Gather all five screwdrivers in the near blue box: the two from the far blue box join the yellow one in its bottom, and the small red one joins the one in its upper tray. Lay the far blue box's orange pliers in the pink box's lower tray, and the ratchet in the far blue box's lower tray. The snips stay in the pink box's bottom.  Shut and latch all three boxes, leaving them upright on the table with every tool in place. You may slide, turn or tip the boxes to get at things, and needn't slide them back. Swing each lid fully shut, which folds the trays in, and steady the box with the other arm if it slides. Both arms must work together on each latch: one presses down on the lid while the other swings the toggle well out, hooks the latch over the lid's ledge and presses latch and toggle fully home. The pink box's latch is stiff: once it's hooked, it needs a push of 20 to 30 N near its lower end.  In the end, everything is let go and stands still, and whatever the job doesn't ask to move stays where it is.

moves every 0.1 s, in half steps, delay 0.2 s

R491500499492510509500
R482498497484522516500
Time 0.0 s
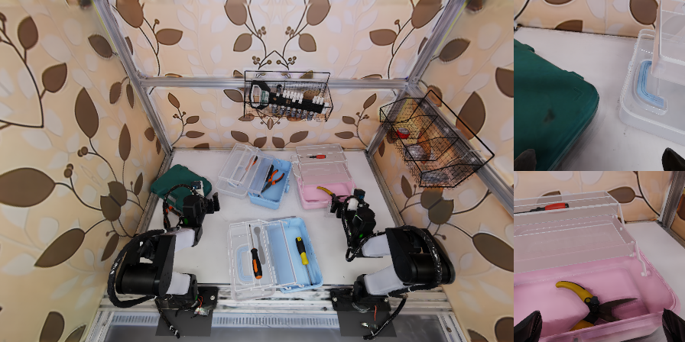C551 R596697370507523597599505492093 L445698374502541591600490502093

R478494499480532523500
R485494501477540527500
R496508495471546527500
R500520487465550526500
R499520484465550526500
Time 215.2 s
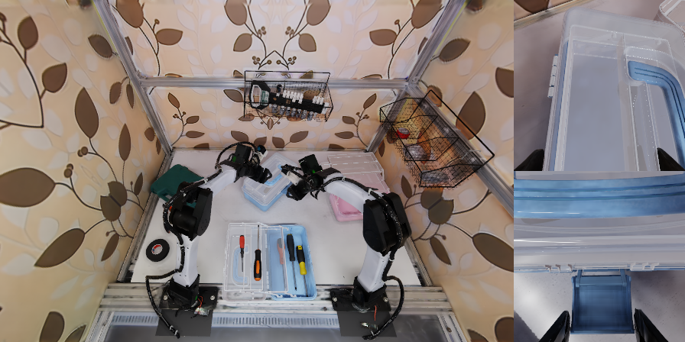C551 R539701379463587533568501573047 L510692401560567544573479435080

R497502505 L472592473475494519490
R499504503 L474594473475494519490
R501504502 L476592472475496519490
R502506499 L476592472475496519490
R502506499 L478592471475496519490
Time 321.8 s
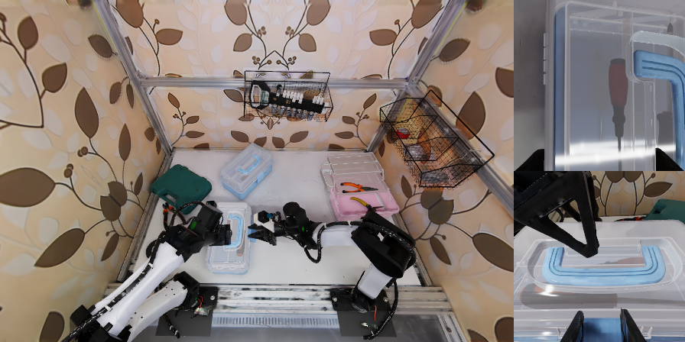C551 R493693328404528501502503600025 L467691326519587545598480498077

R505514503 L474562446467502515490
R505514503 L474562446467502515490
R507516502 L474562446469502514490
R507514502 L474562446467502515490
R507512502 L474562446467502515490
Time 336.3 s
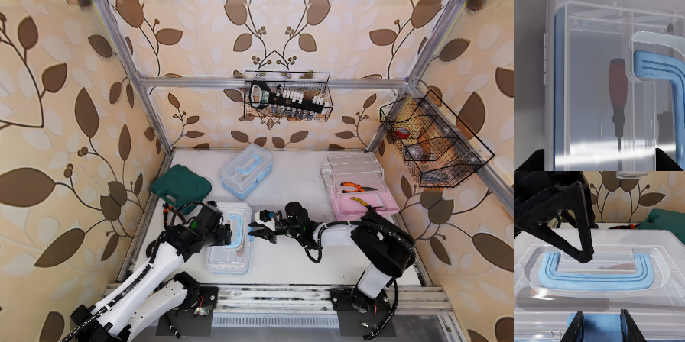C551 R493691330403524503502498600025 L467691326519587545598480497077

R506540494492502494500 L482556453472502511490
R504530494494502496500 L482556453472502511490
R503524497 L480556454472502511490
R502518499 L482556453472502511490
R502516499 L482556453472502511490
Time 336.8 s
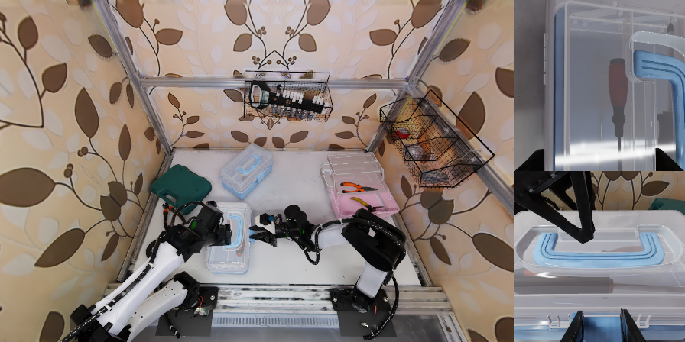C551 R494697329404527503503500600025 L467691326518587545598481497077

R504516499 L482556453472502511490
R503516497494502496500 L482556453472502509490
R503516497494502496500 L482556453472502509490
R503516497494502496500 L482556453472502509490
R503516497494502496500 L480556454472502511490
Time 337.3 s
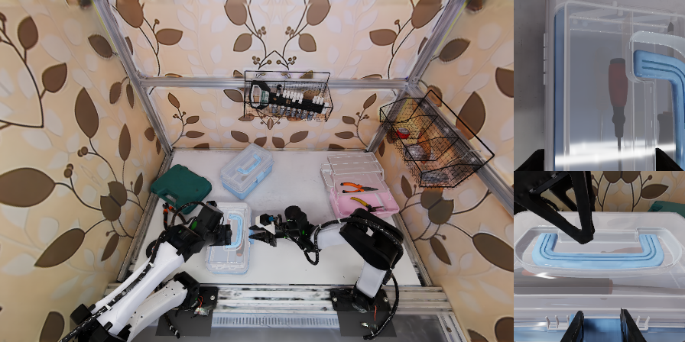C551 R494697329403525503503499600025 L467691326518587545598481497077

R503516497494502496500 L480556454472502511490
R503516497494502496500 L480556454472502511490
R503516497496502493500 L480556454472502511490
R503514497496500493500 L482556453472502509490
R503514497496500495500 L482556453472502509490
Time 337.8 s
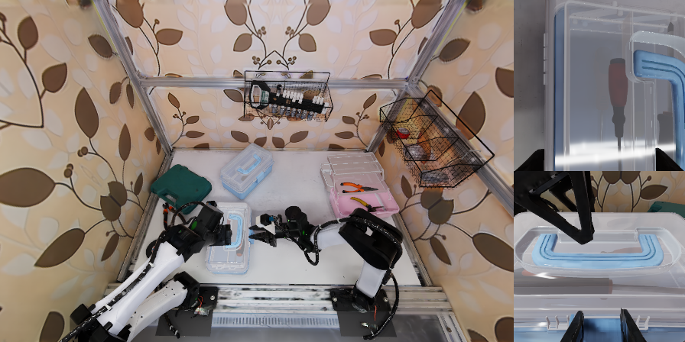C551 R494697329403524503503499600025 L467691326518587545598481497077

R503514497496500495500 L482556453472502509490
R503514497496500495500 L480556454472502511490
R503514497496500495500 L480556454472502511490
R503512497496500495500 L480556454472502511490
R503512497 L480556454472502511490
R503492497 L482556453472502509490
R503472497 L482556453472502509490
R508460497 L482556453472502509490
R508446499499500498500 L480556454472500511490
R522448503507498502500 L480556454472500511490
R532446508512498504500 L480556454472500511490
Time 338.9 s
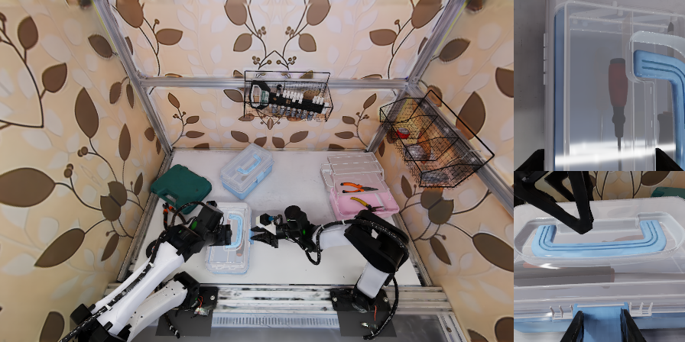C551 R496700328405532503505506600025 L467691326518587545598481497077

R532468508516496505500 L482556453472502509490
R528486508516494505500 L482556453472502509490
R512482504516492510500 L482556453472502509490
R496478506517492513500 L480556454472500509490
R486476509518492517500 L480556454472500511490
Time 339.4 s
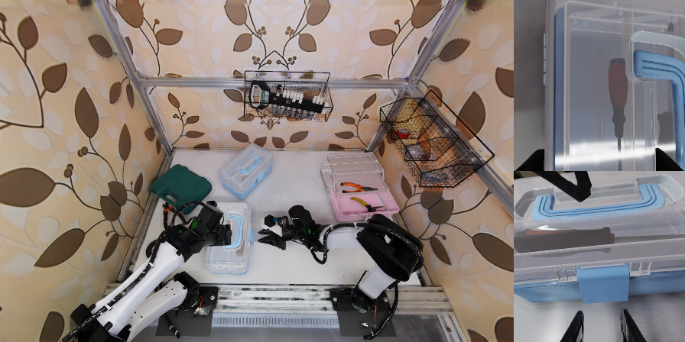C551 R503703327409542503507509599025 L467691326518587545598481497077

R482476510519492519500 L480556454472500511490
R482464515520492521500 L480556454472500511490
R477452518523494524500 L482556453472502509490
R475448519523494526500 L482556453472502509490
R472452518521494527500 L482556453472502509490
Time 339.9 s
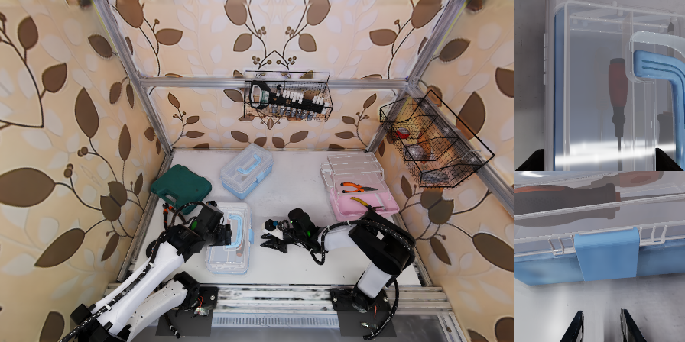C551 R505710326411546501507511599025 L467691326518587545598481497077

R475456519521494525500 L480556454472500509490
R475454519521494525500 L480556454472500511490
R475448519521494525500 L480556454472500511490
R476442516521494525500 L480556454472500511490
R476440516521494525500 L482556453472502509490
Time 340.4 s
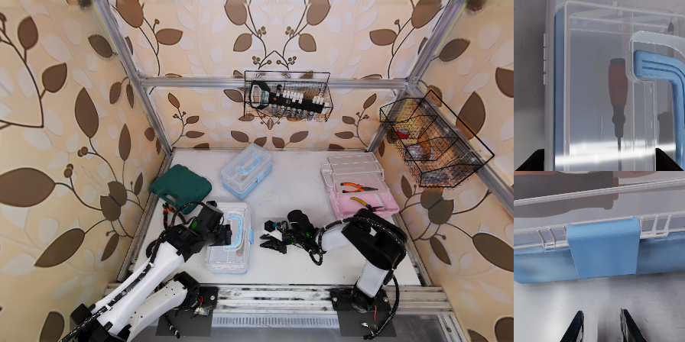C551 R505713326411545501507510599025 L467691326518587545598481497077

R478440516520494523500 L482556453472502509490
R478440516520494523500 L482556453472502509490
R478442516520494523500 L480556454472500509490
R479444513518494522500 L480556454472500511490
R481450513517496520500 L480556454472500511490
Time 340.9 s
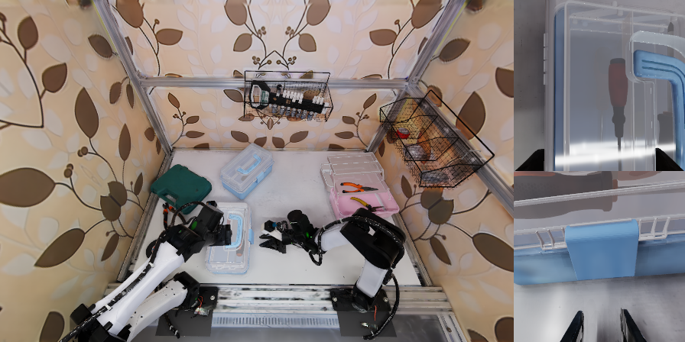C551 R504713327410544502506509599025 L467691326518587545598481497077

R485456511514498516500 L480556454472500509490
R487464513510498511500 L482556453472502509490
R492474509507500508500 L482556453472502509490
R496484506504500505500 L480556454472500509490
R501496502 L480556454472500511490
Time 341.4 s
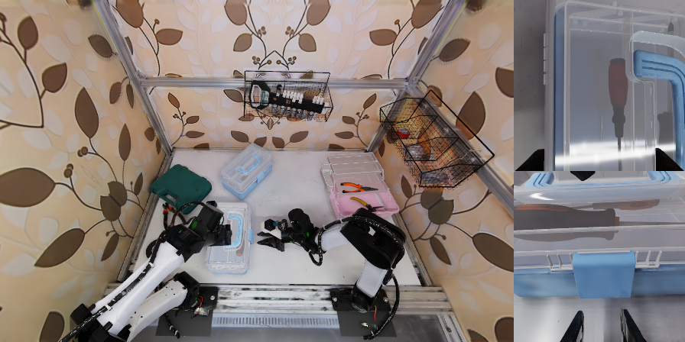C551 R502708328407538502503504600025 L467691326518587545598481497077

R502504499 L480556454472500511490
R502506499 L480556454472500509490
R502506499 L482556453472502509490
R502506499 L482556453472502509490
R502506499 L480556454472502509490
R502506499 L480556454472500511490
R502504499 L480556454472500511490
R502506499 L480556454472500511490
R502506499 L482556453472502509490
R502504499 L482556453472502509490
R501504497 L482556453472502509490
R502504499 L480556454472500509490
R502504499 L480556454472500511490
R494508500 L480556454472500511490
R483510499 L480556454472500509490
R478510503 L482556453472502509490
R472510505 L482556453472502509490
R475504506 L491550454472504505490
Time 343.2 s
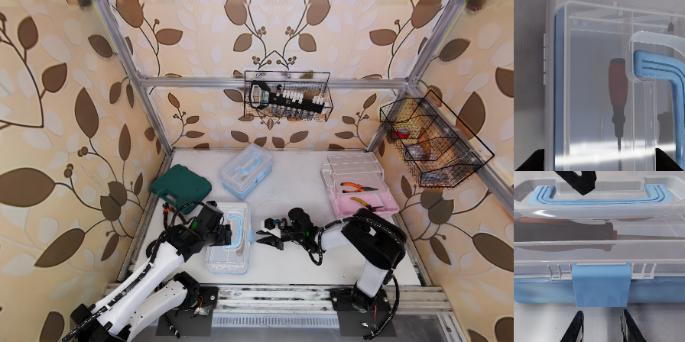C551 R501706328406535502503502600025 L467691326518587545598481497077

R477500508 L499546454473506501490
R481500506 L508540455473510496490
R481500506 L517536456474512492490
R481502506 L525530456477514487490
R479500507 L534526457477518482490
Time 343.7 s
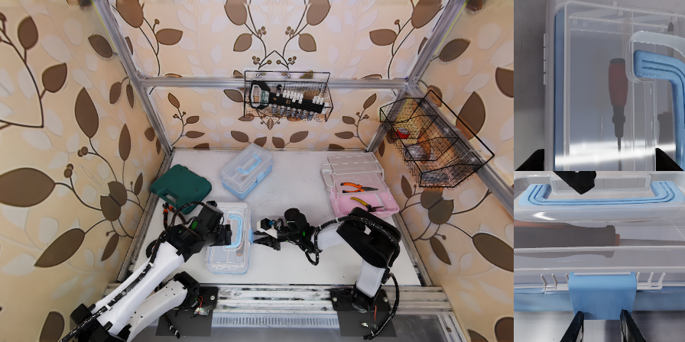C551 R498707328407536502503502600025 L467691326518587545598481497077

R477500506 L543520458478520478490
R477498506 L550514460479522473490
R477496506 L560510459479524469490
R477496506 L566506459480526465490
R479496507 L566506459478526465490
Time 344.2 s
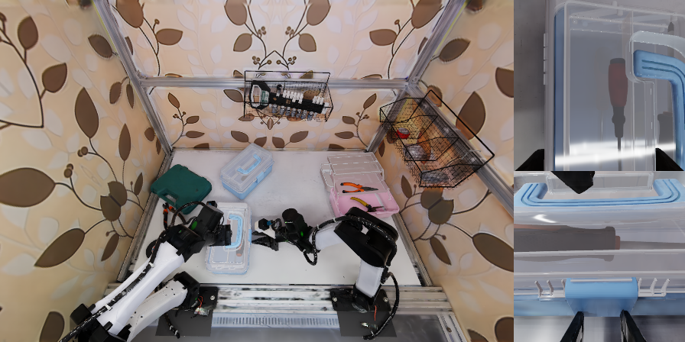C551 R496708328407536502503503600025 L467691326518587545598481497077

R479496507 L573502459479528461490
R478494505 L577498460480530458490
R478494505 L584494460481532456490
R478494505 L588492460480532454490
R478494505 L594488460482534451490
R478494505 L599486461482536447490
R478494505 L601484460482536447490
R478494505 L601484460482536447490
R478494505 L601484460482536447490
R478494505 L601484460482536447490
R478494505 L601484460482536447490
R478494505 L601484460482536447490
R478494505 L601484460482536447490
R478494505 L601484460482536447490
R478494505 L601484460482536447490
R485494505 L590486466484532453490
R489496504 L578488470486528456490
R495496504 L569490473487524462490
R499498503 L558492477489520468490
R509498503 L548496480491516472490
R520496502 L537498484492512477490
R535490499504502501500 L527500487492508484490
R541480497504500501500 L522504489494506487490
R533476498506498500500 L518504490494506487490
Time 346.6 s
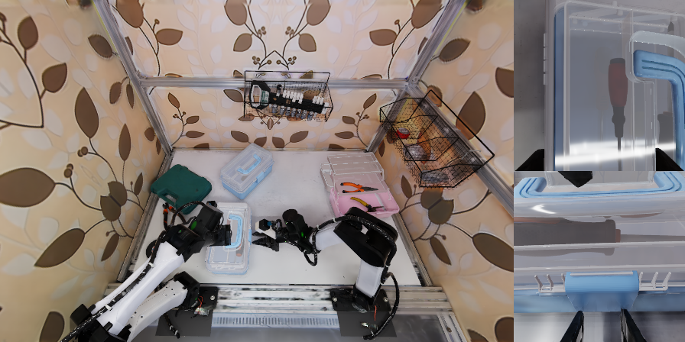C551 R498709328407537502504504600025 L467691326518587545598481496077

R528482495504496499500 L514502491494504489490
R527494491502496493500 L513504494495504491490
R530500488499496492500 L508504493496502493490
R526500489499496492500 L506504494497502492490
R524500490499496492500 L505504496498500494490
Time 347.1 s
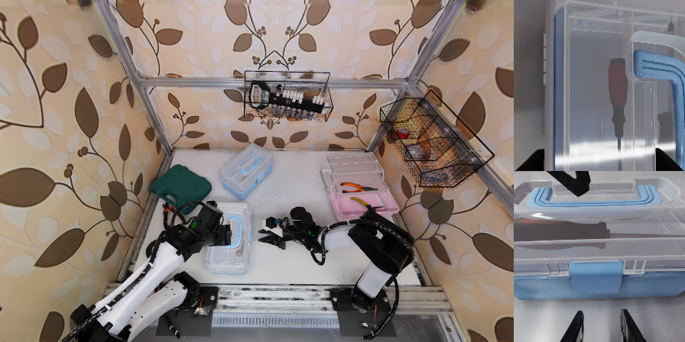C551 R503704329407537505506501600025 L467691326518587545598481497077

R524504490497496492500 L503506497
R524502490498494494500 L499506498497498497490
R522502489498494494500 L499506498
R515504489499494496500 L499506498
R509504489 L501506496
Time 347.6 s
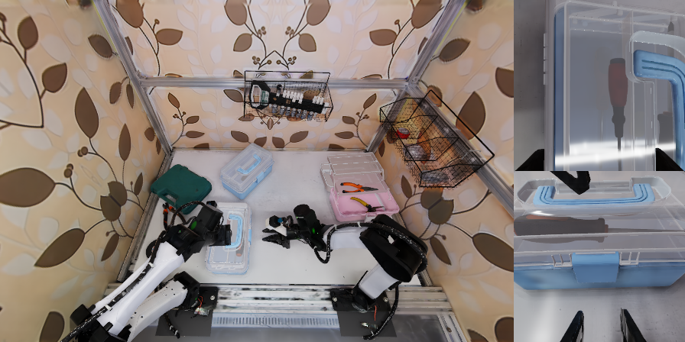C551 R507703329409541505506501600025 L467691326518587545598481497077

R505506490 L501504496
R504504492 L501506496
R504502492 L501506496
R504502492 L501506496
R504502494 L501508496
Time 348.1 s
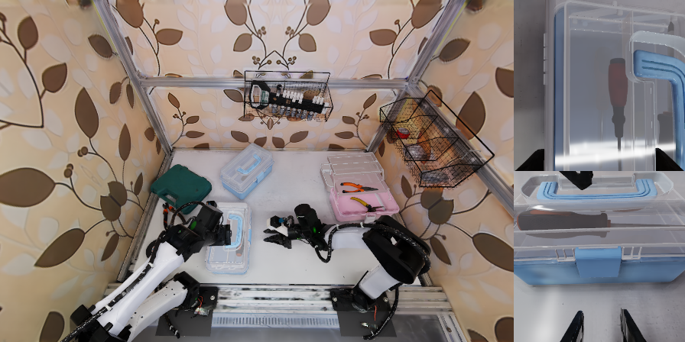C551 R508703328409542503505502600025 L467691326519587545598481497077

R503500497 L501508497
L501508497
L501506497
L503504497
L503504497
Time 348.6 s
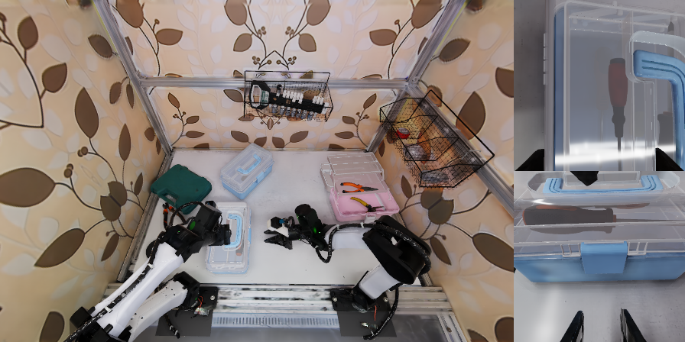C551 R509703327409542502503502600025 L466691326519587545598479498077

L503504497
R518498504494516500500 L503502495498502501514
R535496510485530501500 L501502496498502501513
R548494518482544502500 L495478485500502500510
R548488530480552502500 L492446484505504503500
R543486534480552504500 L488418477507506502500
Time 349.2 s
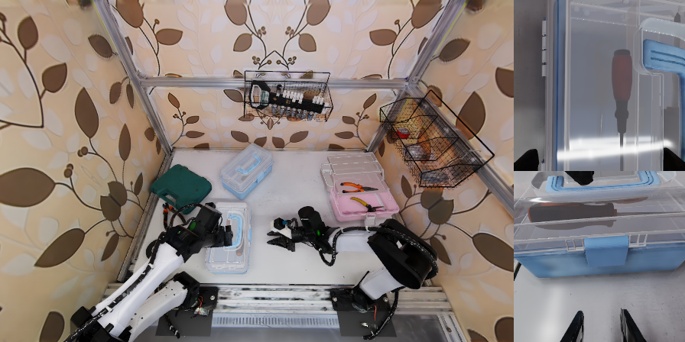C551 R513704326410543506509506599025 L466693325520589542598478500089

R541488535482548504500 L488396477509506501500
R536492532484544503500 L488396477509508503500
R542494532482548502500 L504408501513516500500
R548496530477552501500 L519420525514522497500
R550498530477550501500 L539438554517530494500
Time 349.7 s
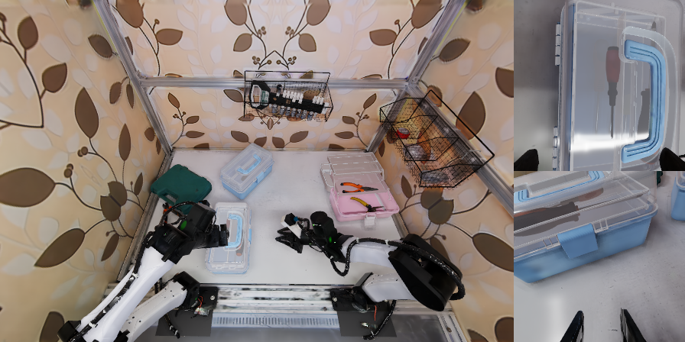C551 R521701329413543524534516593025 L464680320521588543597476501090

R549504528477548501500 L552448573523536492500
R546510525477544499500 L561452587528540489500
R533512518480534498500 L551450572530534488500
R533508518482534497500 L555440579535534486485
R536508520483536499500 L560438586537536486485
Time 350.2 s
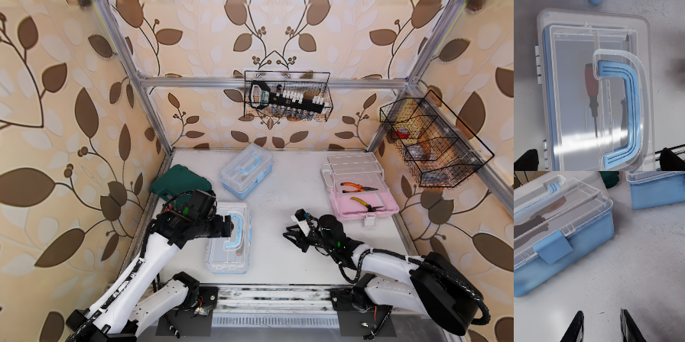C551 R529699332420544540554526580025 L469676327528588538596473491090

R542506520481538500500 L566432598539538483492
R533508518485530499500 L553438584535530486500
R535510518483532499500 L555436583537532486477
R537510517482534497500 L560432586539534485478
R544504519483538499500 L567430600541538482489
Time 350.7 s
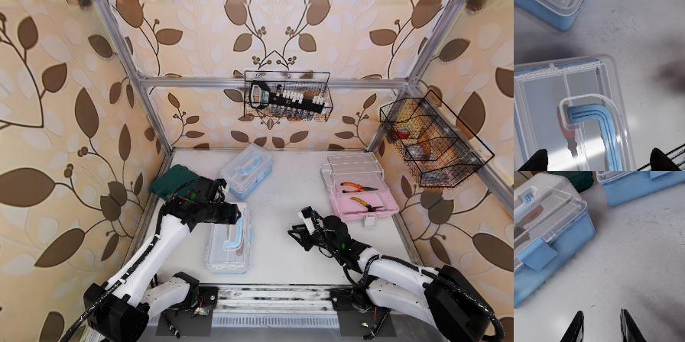C551 R534699333426548548566533568025 L477675338540583538591466477069

R535502518487532500500 L554438581537530486500
R536504520487534498500 L554436579539532485477
R538504519485534499500 L557432582539534485477
R543500522483538499500 L566430598541536482488
R532494521490532501500 L554436581537530486500
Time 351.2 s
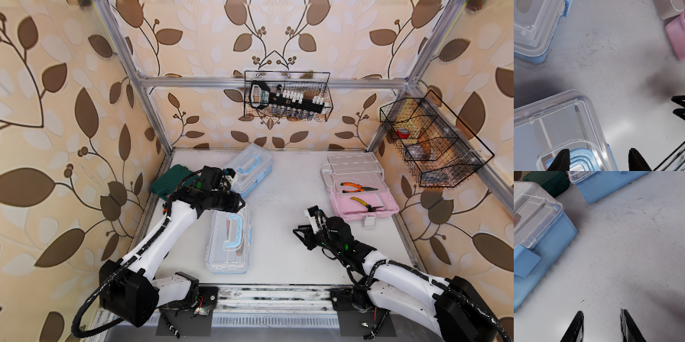C551 R540700334435552555575538554025 L486673349552577537584460463036

R530490522490532501506 L553436577539530485500
R533484525490536501506 L556432580539532485500
R539480527488540502500 L564430597542536482500
R530478526492532503500 L551438578537530486500
R533480525492534503500 L552440573537530486500
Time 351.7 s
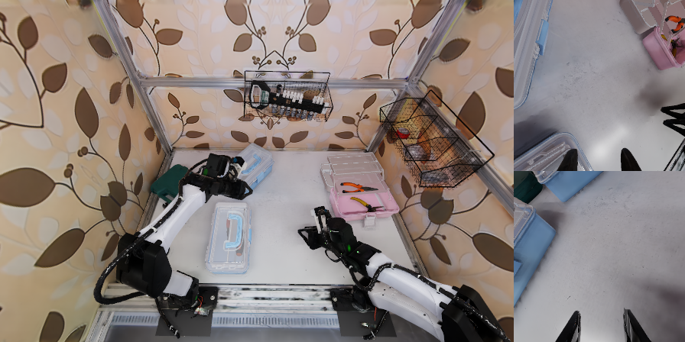C551 R546701335444558559583542537030 L494670362564569534574456450030

R537484523490534501500 L556436574539532485500
R542480526490540501500 L564432591542536482500
R532478525494532500500 L549444572537528486500
R538480525490538501505 L532450544533520491500
R549482526485544501505 L520452523530514494500
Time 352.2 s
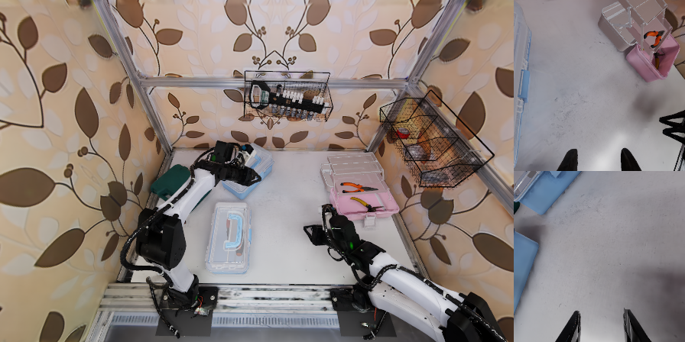C551 R552700337454563563587545519030 L503667375574561529563454437030

R560480529484554501506 L517450520530512494500
R566480527482556502500 L515450520528510495500
R569486524479558501500 L515452520528510495500
R571488523478560499500 L512460517524508496500
R570488521478558499505 L508476512516506499500
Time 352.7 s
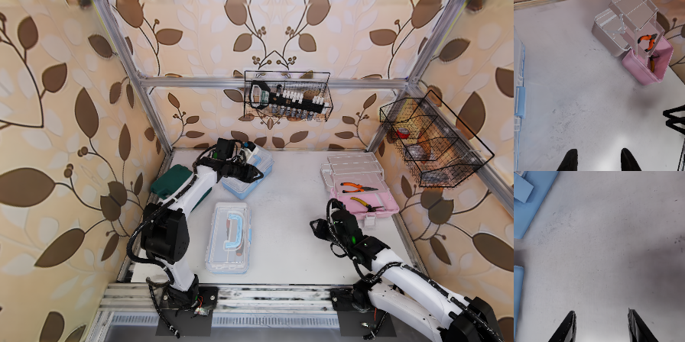C551 R560698340469569565588547493037 L505666378577558529559456432030

R570488519478558499505 L506492504508504499500
R571488518477558499505
R571490517476558497500
R571486517478558497500 L501504497
R570488515478558497500 L499506498
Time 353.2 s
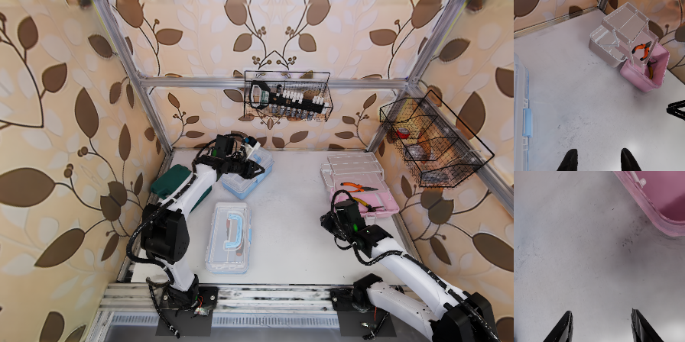C551 R572697343488579560580544458043 L506661380579553532556462426030

R571488512478558497500 L499506498
R571488510477556495500 L499506498
R571488510477556495500 L499504498
R570490508477556495500 L499506498
R571490506477556493500 L499504498
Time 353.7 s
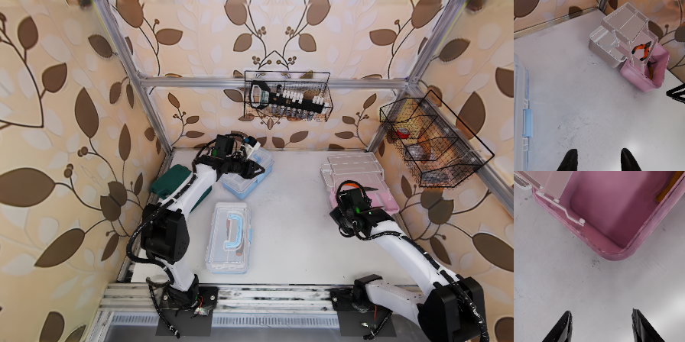C551 R583696346505588548560536429044 L506661380579553532555462426030

R571490506477556493500 L500504500
R553492501482540491500 L499504498
R549492501482536491500 L499504498
R547494497482534491500 L499504498
R549492503483536493500 L499504498
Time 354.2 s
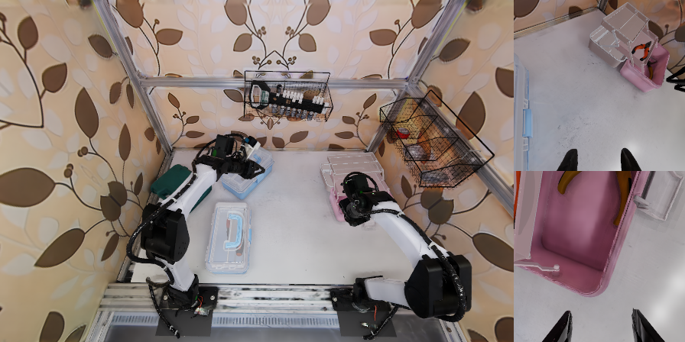C551 R593695348515593533536526410044 L506661380579553532555462426030

R540492499489528491500
R535492497489524491500 L499504498
R533494498488520489500 L499504498
R534494501488522489500
R534494501488522489500 L499504498
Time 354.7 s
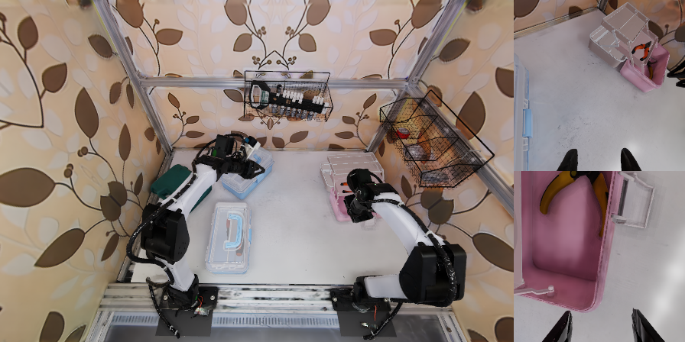C551 R598694349518595524522519404044 L506661380579553532555462426030

R535492499488522489500 L500504500
R535492499488522489500
R531494498490516489500
R524496496492512490500
R520496496494508489500
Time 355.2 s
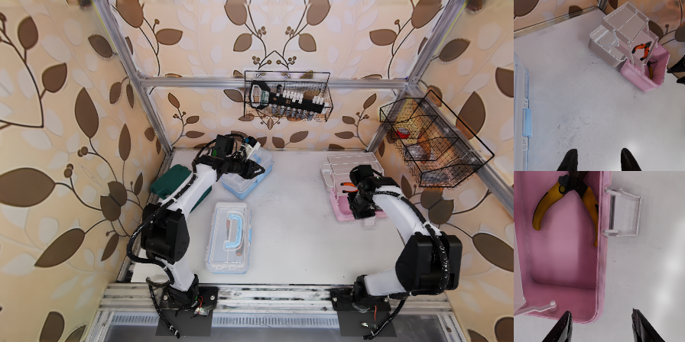C551 R601694350520596517512515402044 L506661380578553531556462426030

R518496496494506489500
R518496496494506489500
R516496499494506489500
R515496499497504491500
R510498499497504492500
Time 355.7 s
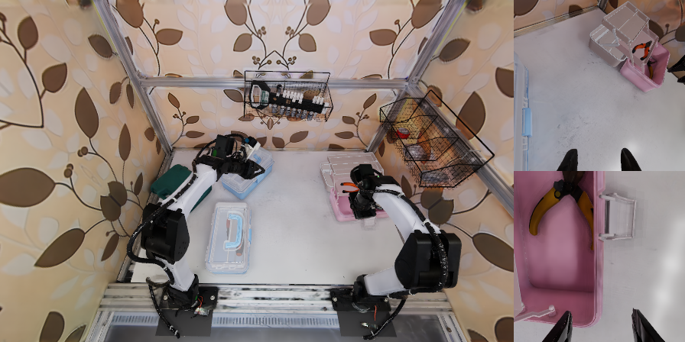C551 R602694350521597515510513401044 L506661380578554531556462426030

R506498498
hold
hold
hold
hold
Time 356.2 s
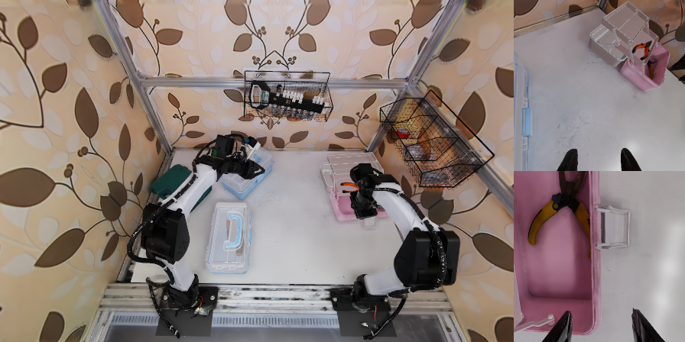C551 R604693349526596513508511401044 L506661380578554531556462426030

hold
R509528508
R518552515
R520564516
R518568515
R511558515503494501500
R509550516505494503500
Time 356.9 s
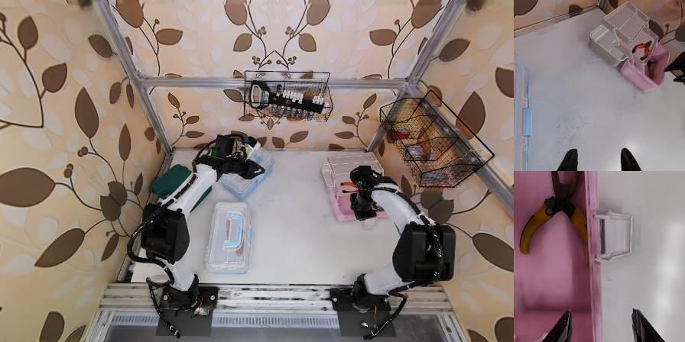C551 R607699351526596511506510401044 L506661380578554531556462426030

R507542515505494503500
R504532511503494503500
R501530508503494503500
R499528504501494504500
R498532501501494504500
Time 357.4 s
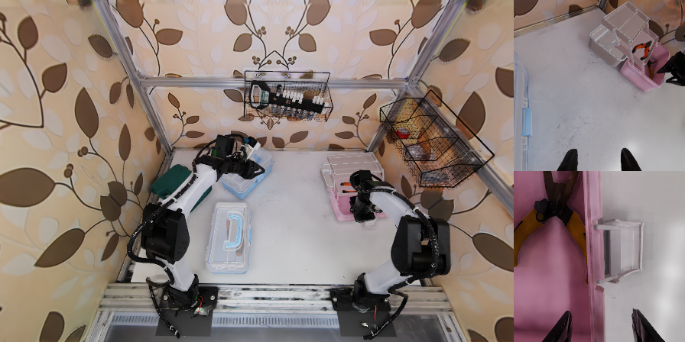C551 R609706352526596512506511401044 L506661380578554531556462426030

R498532501
R498532501
R498528501
R496522501499496504460
R496518499499496504460
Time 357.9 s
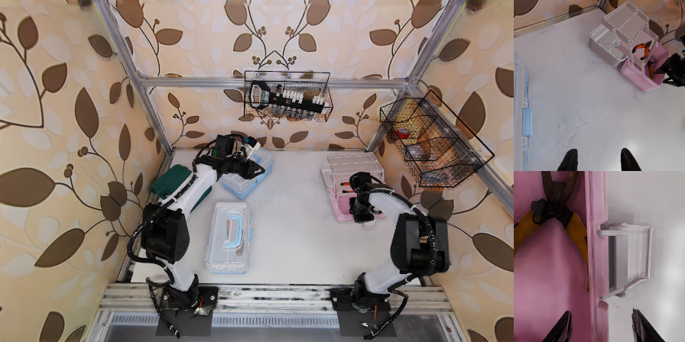C551 R610710353527596513507511401044 L506661380578554531556462426030

R495516497499496504478
R494514496499498504493
R494514496499500504493
R494514496499500504493
R494514496
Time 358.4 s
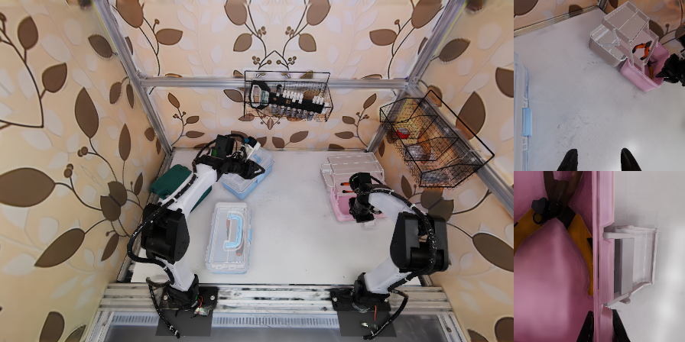C551 R611710353527595513509511401008 L506661380578554531556462426030

R494514496
R494514496
R494514496
R494514496
R494514496
R494514496
R494514496
R494514496
R494514496
R494514496
R494514496
R492506494504498505493
R489500493508498504493
R479500486506492504493
R470500478504486505493
R461500471499482504493
R448500464499476504493
R439500461497472505493
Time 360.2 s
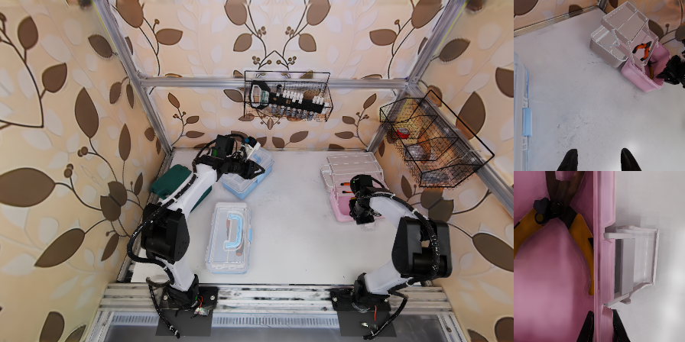C551 R610711352527595518510515402008 L506661380578554531556462426030

R436498458497468505493
R432498459498466507493
R432498459496464508493
R430498460496462508493
R430498460496462508493
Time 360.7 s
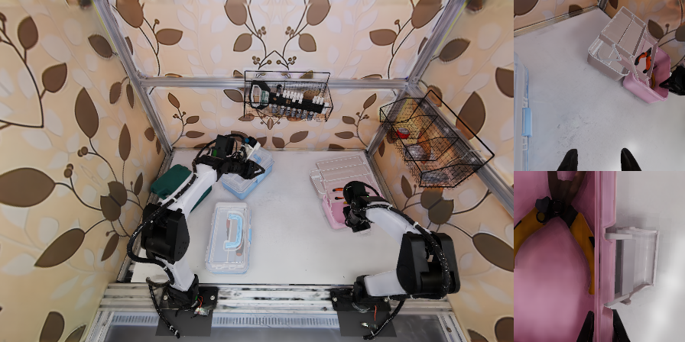C551 R602711345526594521523515404008 L506661380578554531556462426030

R430498460496462508493
R432498459496462508493
R432498461496464508493
R435498463496464508493
R449496473497472509493
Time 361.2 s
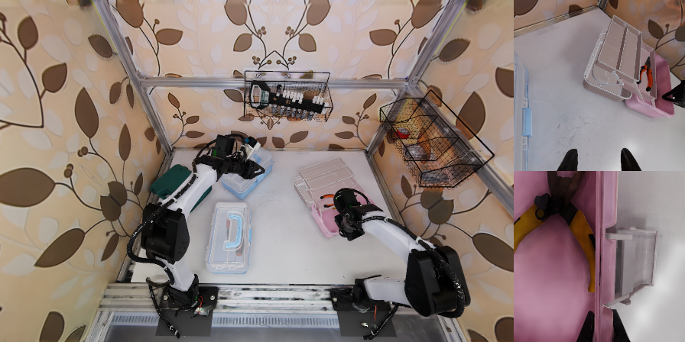C551 R593711339522594524539514409008 L506661380578554531556462426030

R456496475497478509493
R459496478499480509493
R456496477498480507493
R457496478498482507493
R465496484498486507493
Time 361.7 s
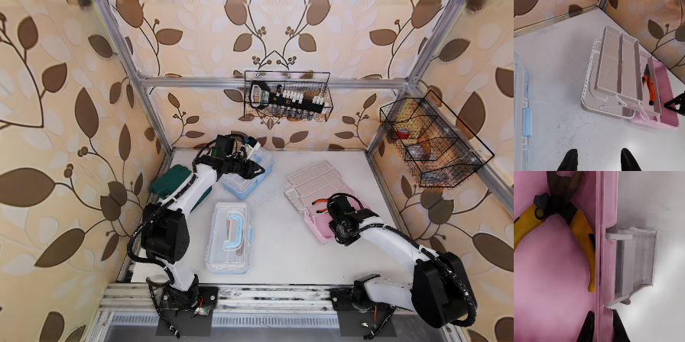C551 R586711334519595526551513415008 L506661380578554531556462426030

R470500487496488508493
R473502488496488508493
R480504490494488506493
R485508494493488504493
R488510496493488504493
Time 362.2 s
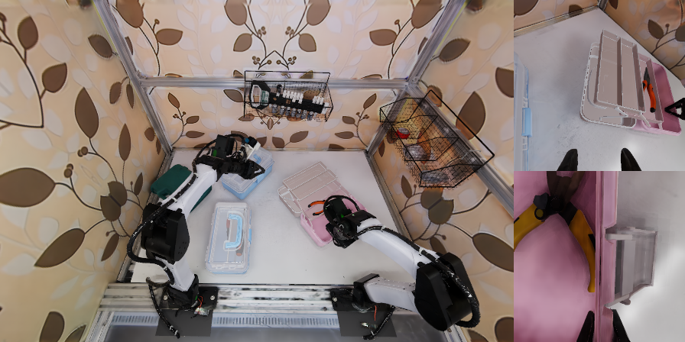C551 R583711333518595527554513417008 L506661380578554531556462426030

R488510496493488504533
R485510494493488504533
R488506496495490504523
R491498499499492503500
R496496501
R498496501
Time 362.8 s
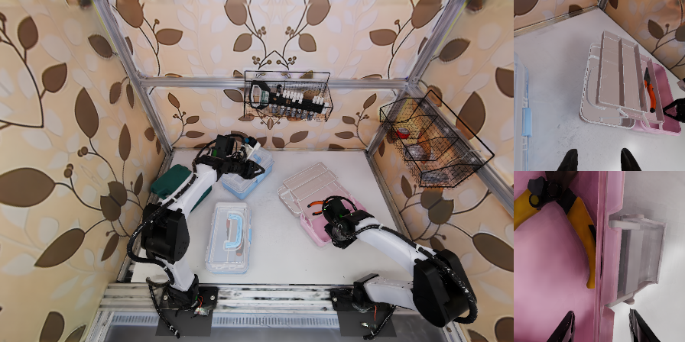C551 R581713332515596524557511419039 L506661380578554531556462426030

R499496503
R501496502
R501496502
R501496502
hold
hold
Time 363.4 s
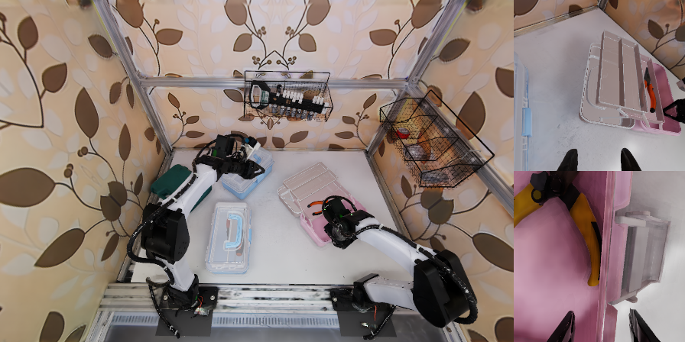C551 R581712332514596524559511420039 L506661380578554531556462426030

hold
R499484498 L508528504
R496468495 L517556507
R494462494 L520570508
R492450490 L524576515503498501505
R494444483 L526570521506498500505
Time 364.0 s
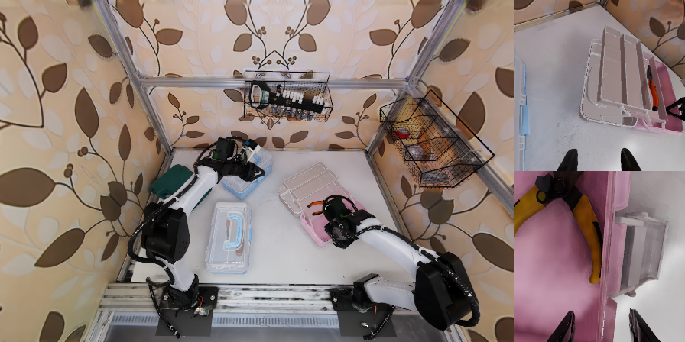C551 R580710332514596525559512420039 L507667379578554530556460427030

R498446480 L523556524510498499500
R497442478497504497500 L525560525510498499505
R499440473494504496500 L525564525510496499505
R500444475494504496500 L525558523510496499500
R509456482498498494500 L525564523510496499500
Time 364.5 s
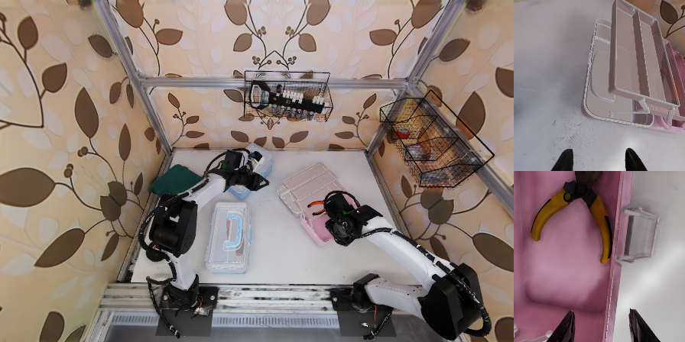C551 R578699331512596527560515421039 L511683380578556528556459428038

R515470489501492491500 L525564525511498496500
R519480494501488491500 L523556526511498496500
R527492510507476489500 L517532520509498497500
R531502523513464489500 L510504518510498499500
R537514530517454488500 L507486515512498498500
